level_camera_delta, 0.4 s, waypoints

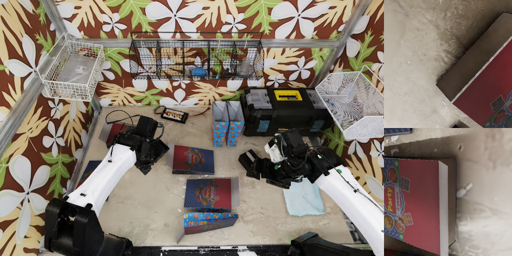R 233 678 327, -38 90 23, 91 41 -11, 81. L -133 717 421, 16 93 34, 65 -35 67, 81. Camera 878, 0 78 62, 100 0 0

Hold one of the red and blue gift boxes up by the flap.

R438619512492493505499 L500500500500500500499
